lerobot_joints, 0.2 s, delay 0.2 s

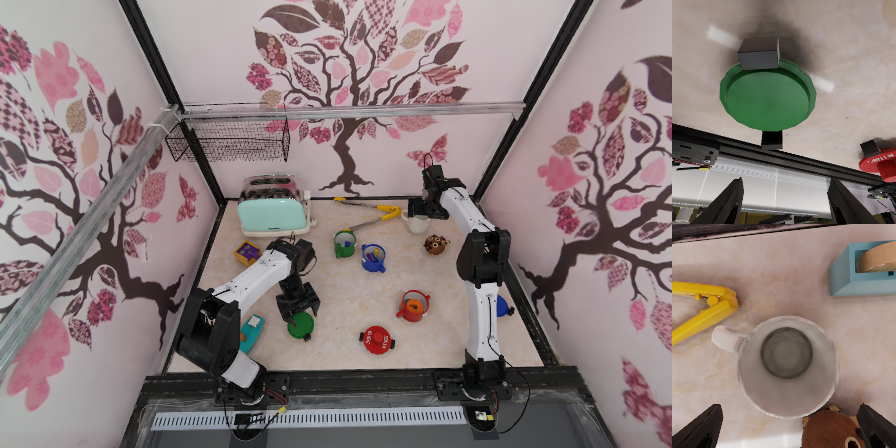R joints 6 135 128 -60 5 11, 545 -270 114, 39 -6 -92, -13 -99 1, 94. L joints -27 89 64 -78 18 -52, 163 163 107, -31 -18 -93, 46 -89 2, 58. Camera -139 68 879, 65 0 -76, -2 -100 -1
{"right_j1.pos": 5.7, "right_j2.pos": 134.7, "right_j3.pos": 127.5, "right_j4.pos": -60.2, "right_j5.pos": 5.5, "right_j6.pos": 11.3, "right_grip.pos": 99, "left_j1.pos": -27.3, "left_j2.pos": 88.7, "left_j3.pos": 63.8, "left_j4.pos": -77.6, "left_j5.pos": 18.4, "left_j6.pos": -51.6, "left_grip.pos": 61}

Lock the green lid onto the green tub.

{"right_j1.pos": 5.7, "right_j2.pos": 134.7, "right_j3.pos": 127.5, "right_j4.pos": -60.2, "right_j5.pos": 5.5, "right_j6.pos": 11.3, "right_grip.pos": 100, "left_j1.pos": -27.0, "left_j2.pos": 87.1, "left_j3.pos": 62.5, "left_j4.pos": -80.5, "left_j5.pos": 18.2, "left_j6.pos": -52.2, "left_grip.pos": 62}
